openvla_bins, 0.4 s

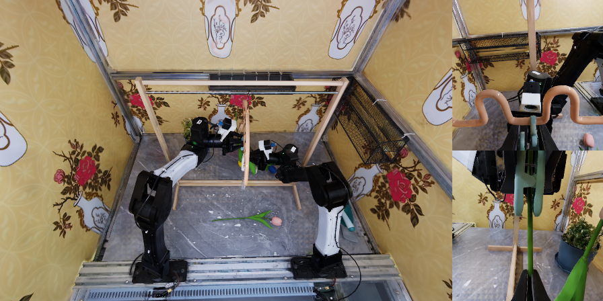R 86 25 865, -100 -9 -2, 6 -83 56, 4. L 73 -37 776, 100 1 2, 0 81 -58, 19. Camera 894, 1 -64 -77

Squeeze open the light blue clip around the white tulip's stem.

128 128 128 128 128 128 0 128 128 128 128 128 128 44
